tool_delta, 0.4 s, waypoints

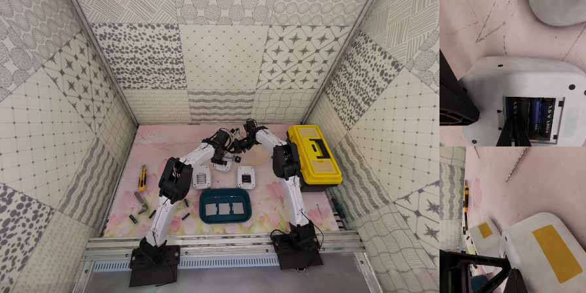R 66 839 601, -82 56 -12, 50 81 32, 0. L 33 853 567, 23 91 36, -29 41 -86, 5. Camera 902, 2 80 61, 100 -2 0

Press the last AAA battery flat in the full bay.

R509478481497505496500 L499506446498500500499
